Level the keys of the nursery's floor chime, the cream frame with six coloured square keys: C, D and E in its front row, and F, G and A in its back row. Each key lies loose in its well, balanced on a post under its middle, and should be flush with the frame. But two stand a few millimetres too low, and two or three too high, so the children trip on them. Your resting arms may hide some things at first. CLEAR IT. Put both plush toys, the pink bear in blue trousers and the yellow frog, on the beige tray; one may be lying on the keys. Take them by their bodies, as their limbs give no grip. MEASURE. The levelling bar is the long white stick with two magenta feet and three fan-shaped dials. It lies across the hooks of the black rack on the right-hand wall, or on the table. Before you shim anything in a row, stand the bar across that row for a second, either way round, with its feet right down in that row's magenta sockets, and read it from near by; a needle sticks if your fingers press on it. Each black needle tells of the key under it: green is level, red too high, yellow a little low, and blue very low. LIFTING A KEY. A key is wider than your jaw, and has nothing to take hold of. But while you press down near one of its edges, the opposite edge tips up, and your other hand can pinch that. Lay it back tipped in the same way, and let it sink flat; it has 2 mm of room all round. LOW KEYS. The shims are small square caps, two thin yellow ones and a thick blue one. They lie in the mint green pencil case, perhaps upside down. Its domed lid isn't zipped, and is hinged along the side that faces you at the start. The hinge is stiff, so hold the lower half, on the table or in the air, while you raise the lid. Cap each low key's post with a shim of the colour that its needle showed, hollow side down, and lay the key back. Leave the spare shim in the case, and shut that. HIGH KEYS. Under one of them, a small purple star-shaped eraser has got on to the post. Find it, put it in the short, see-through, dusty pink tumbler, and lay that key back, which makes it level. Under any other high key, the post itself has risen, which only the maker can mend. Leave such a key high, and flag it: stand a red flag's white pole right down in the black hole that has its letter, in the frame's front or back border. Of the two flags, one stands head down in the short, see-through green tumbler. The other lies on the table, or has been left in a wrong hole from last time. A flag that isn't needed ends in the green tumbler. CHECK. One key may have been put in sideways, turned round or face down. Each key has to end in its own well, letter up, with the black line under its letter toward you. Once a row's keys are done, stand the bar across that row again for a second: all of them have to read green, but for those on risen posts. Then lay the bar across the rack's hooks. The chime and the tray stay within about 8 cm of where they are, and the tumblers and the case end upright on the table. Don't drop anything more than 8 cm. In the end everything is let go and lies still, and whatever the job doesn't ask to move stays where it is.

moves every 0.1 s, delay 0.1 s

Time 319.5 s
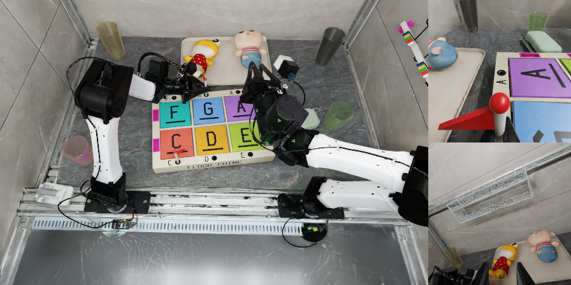C563 R528627371486488598591539517027 L496690402595527515515501401007

L500502499499500500518
L500500500500500500514
L501492505504500499500
L502487507506500498500
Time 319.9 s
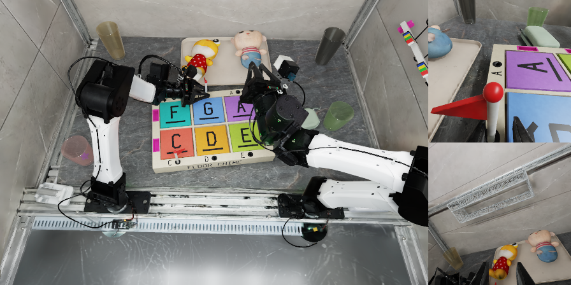C563 R528627371486488598591539517027 L495694400595529513515495401023

L502487507506500498500
L497489506506500498500
L492492505505500499500
L483491502504500499500
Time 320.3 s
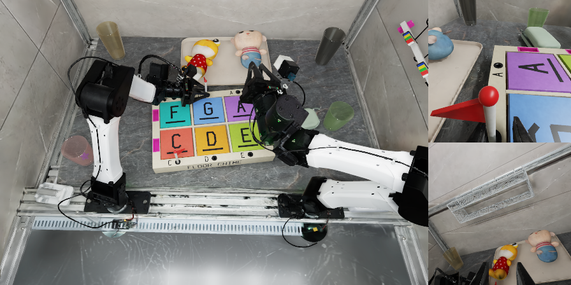C563 R528627371486488598591539517027 L495694401595529515516497401023

L476490498503501499500
L482490495502502499500
L491489492502503499500
L499488491502504498500
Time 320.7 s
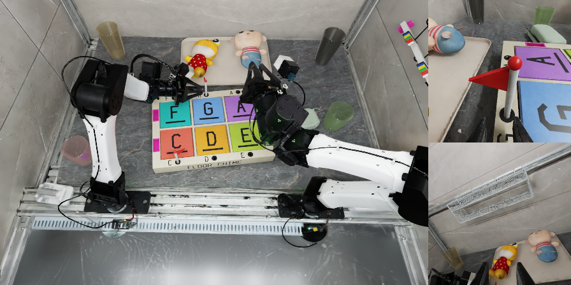C563 R528627371486489598591539517027 L487694404594529518520498402023

L502489490502504498500
L502489491502504498500
L502490491502503499500
L502490494502503499500
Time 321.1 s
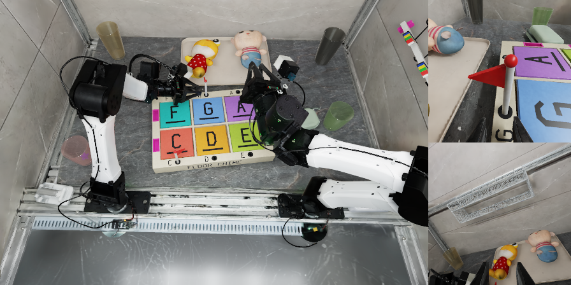C563 R528627371486489598591539517027 L488693402595528516518498402023

L502493496
L501498498
hold
hold
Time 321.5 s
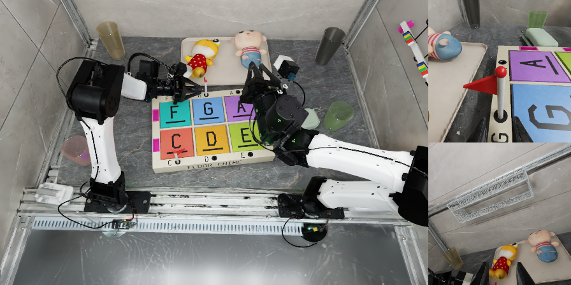C563 R528627371486489598591539517027 L488691401595527515516500401023

hold
hold
hold
hold
